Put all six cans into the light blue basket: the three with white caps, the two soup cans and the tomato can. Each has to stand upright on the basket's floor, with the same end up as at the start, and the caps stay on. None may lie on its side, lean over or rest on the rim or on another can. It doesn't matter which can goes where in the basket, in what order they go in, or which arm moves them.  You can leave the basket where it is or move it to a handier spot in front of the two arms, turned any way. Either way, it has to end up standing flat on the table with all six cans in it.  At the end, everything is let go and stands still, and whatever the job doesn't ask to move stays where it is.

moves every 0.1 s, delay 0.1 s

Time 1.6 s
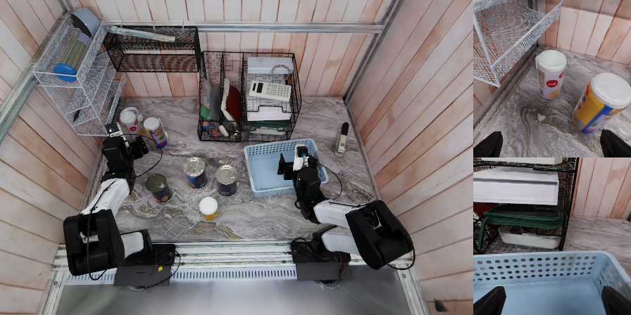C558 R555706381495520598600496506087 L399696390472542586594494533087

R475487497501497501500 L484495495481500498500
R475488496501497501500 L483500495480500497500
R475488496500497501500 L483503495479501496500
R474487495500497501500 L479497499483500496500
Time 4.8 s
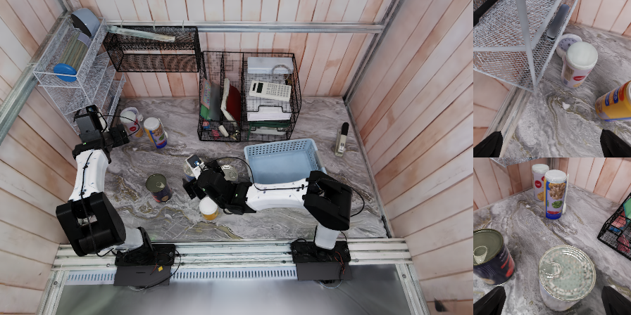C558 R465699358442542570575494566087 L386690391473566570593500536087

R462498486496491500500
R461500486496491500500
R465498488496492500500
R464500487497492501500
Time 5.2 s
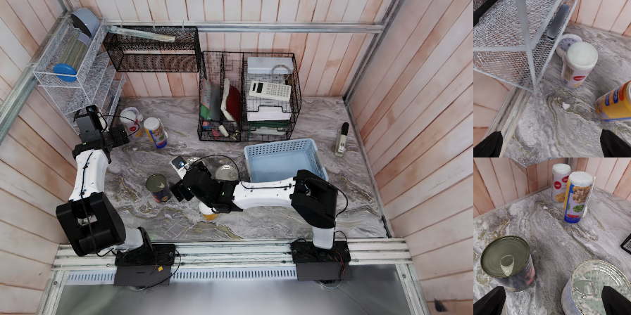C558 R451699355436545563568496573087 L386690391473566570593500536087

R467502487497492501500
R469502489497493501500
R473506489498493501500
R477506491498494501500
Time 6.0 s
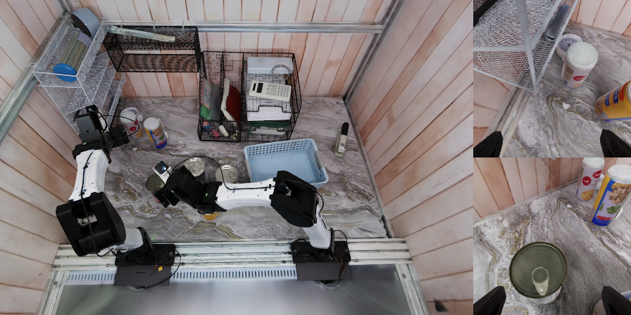C558 R439704351431548554561498579087 L386690391473566570593500536087

R491503496500497502500
R491506497500497502500
R491507497
R492507498
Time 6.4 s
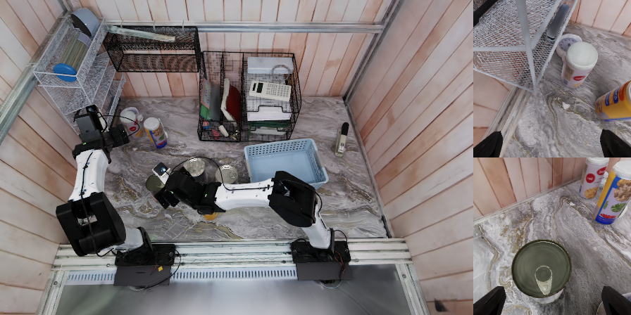C558 R438705351430549553560499580087 L386690391473566570593500536087

R493505498
R494503498
R495502498
R495502498
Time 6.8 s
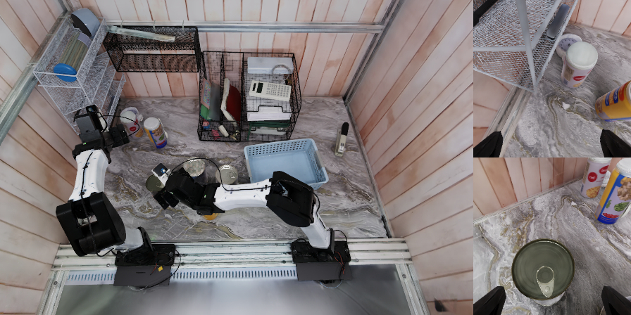C558 R437706351430548553560499580087 L386690391473566570593500536087

R496503498
R496503498
R498502498
R498499498
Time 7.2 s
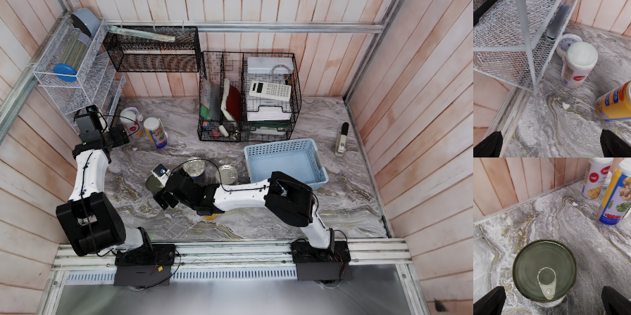C558 R436707351429547552559499581087 L386690391473566570593500536087

R499498498
hold
hold
hold
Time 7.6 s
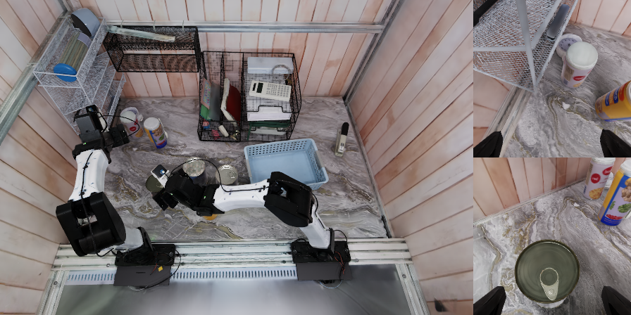C558 R436707350429547552559499581087 L386690391473566570593500536087

hold
R494503501
R487506501
R482512504
R479511506
R484506506
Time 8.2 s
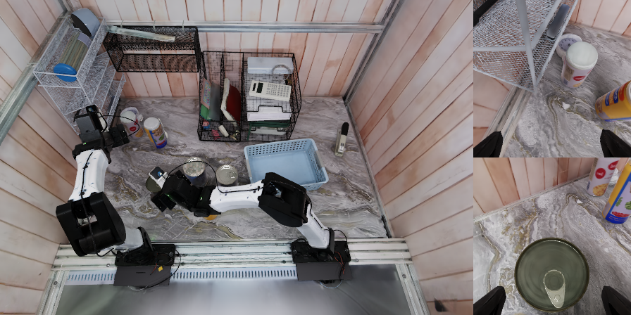C558 R433712350429548551558499581087 L386690391473566570593500536087

R486501507
R488497508
R488497508
R490498509
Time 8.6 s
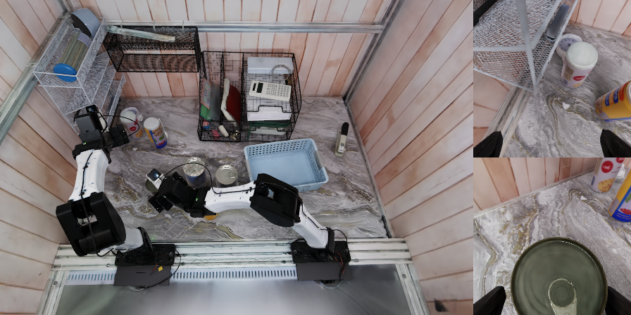C558 R430716351429549551558498581087 L386690391473566570593500536087

R492498509
R492498509
R492499508
R491500508500500501500
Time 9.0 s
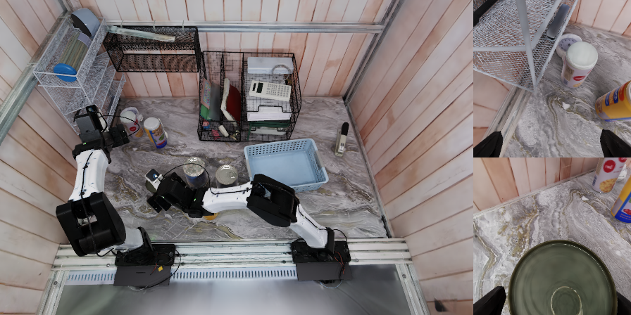C558 R428717352429548552558498581087 L386690391473566570593500536087

R493499507
R494497506
R497497505
R497497505
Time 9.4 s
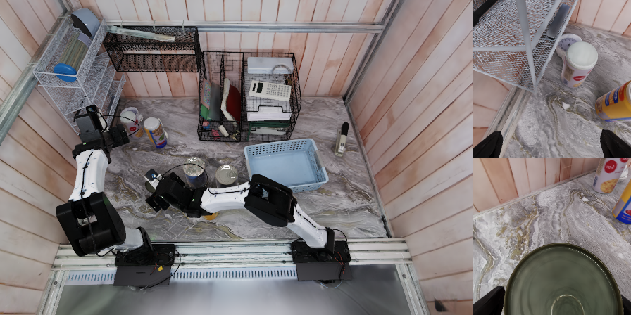C558 R427718353429548552558498581087 L386690391473566570593500536087

R497497505
R497497505
R498497504
R500498503
R501500502
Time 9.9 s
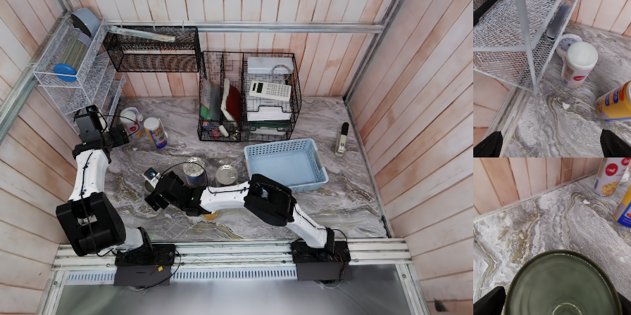C558 R426717353428547551558499582087 L386690391473566570593500536087

R502501502
R502501502
R502501502
hold
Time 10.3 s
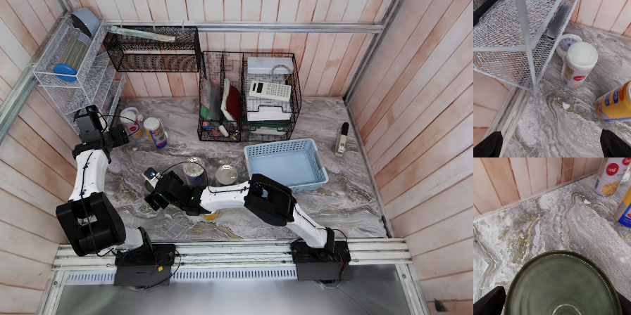C558 R426717353428548551557499582087 L386690391473566570593500536087

hold
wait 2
R500500500500501500472
R500500500500501500472
R499500499500500500484
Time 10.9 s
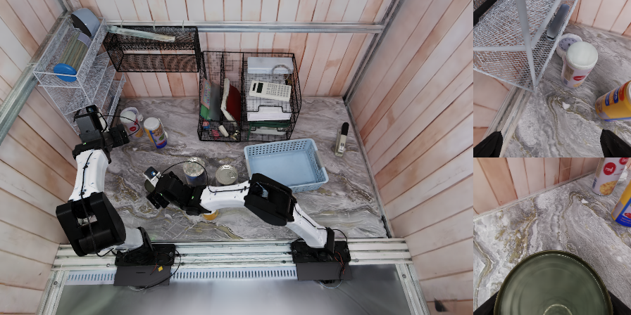C558 R426717354429548552558499581075 L386690391473566570593500536087

R499500498500500500484
R499500498500500500484
R496484500501500505490
R493467502503501509490
R491451503504501512490
R488436504504501515490
R493420505504501514490
R493421505504501515490
